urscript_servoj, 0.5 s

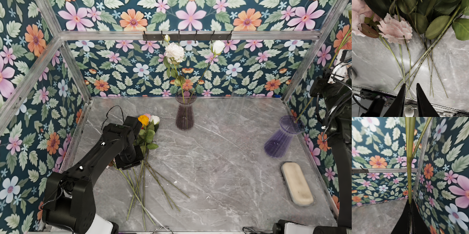R joints -14 72 87 -16 0 -5, 396 -405 476, 97 -25 -4, -25 -96 10, 3. L joints -14 87 67 -68 -1 -37, 260 241 110, 4 1 -100, 38 -93 1, 21. Camera -119 61 886, 63 0 -77, 0 -100 0
servoj([-0.2444, 1.2638, 1.5116, -0.2821, 0.0035, -0.0829]) # right
rq_move(248) # right
servoj([-0.2421, 1.5192, 1.1678, -1.1799, -0.0106, -0.6418]) # left
rq_move(197) # left

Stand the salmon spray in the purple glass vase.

servoj([-0.2050, 1.1230, 1.1341, -0.0146, 0.0457, -0.0848]) # right
rq_move(255) # right
servoj([-0.2186, 1.6037, 0.9715, -0.8953, -0.0107, -0.6588]) # left
rq_move(205) # left
